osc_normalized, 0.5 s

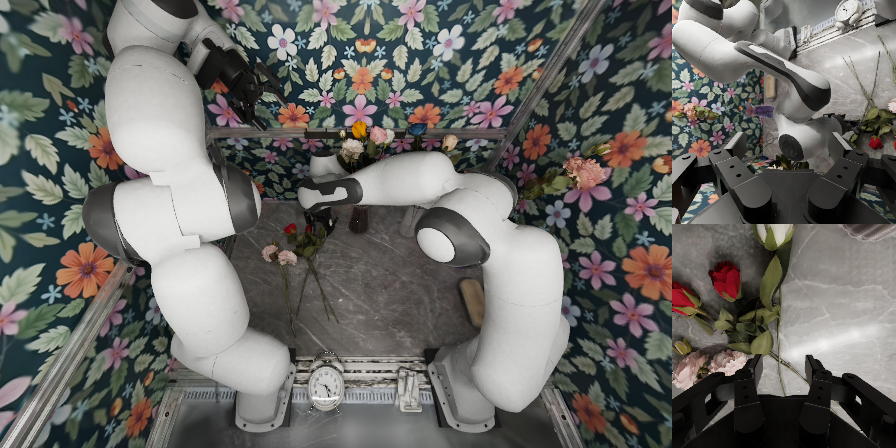R 463 146 145, -21 8 -97, -36 -93 1, 46. L 492 240 604, -31 -64 -70, 0 74 -68, 85. Camera -91 84 916, 61 0 -79, 0 -100 0

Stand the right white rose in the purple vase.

[0.002, -0.001, 0.003, 0.004, -0.006, -0.001, -0.08, 0.000, 0.000, 0.000, 0.000, 0.000, 0.000, -1.00]
